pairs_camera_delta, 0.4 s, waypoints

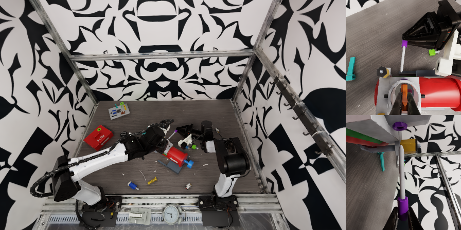R 33 91 925, -91 -19 38, -14 -72 -68, 12. L -46 138 816, 39 -2 92, 83 43 -35, 6. Camera 921, -2 -62 -78

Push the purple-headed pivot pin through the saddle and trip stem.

R: position x=+0 y=-2 z=-2 rotation rx=+0.6 ry=+0.1 rz=+0.1 grip=-12 | L: position x=+0 y=+0 z=+0 grip=-6
